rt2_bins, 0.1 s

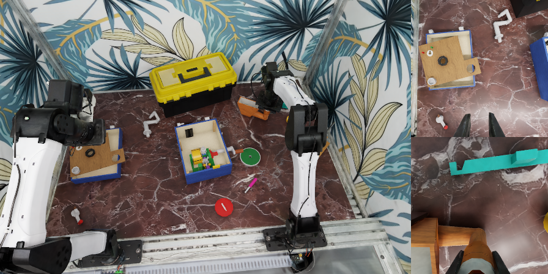R 510 -315 66, 23 -12 -97, -49 -87 -1, 30. L 272 285 304, 47 1 -88, 0 -100 -1, 22. Camera -139 -7 882, 55 -3 -84, -8 -100 -1

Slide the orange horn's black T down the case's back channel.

0 128 128 127 128 128 128 255 128 128 128 128 128 128 198
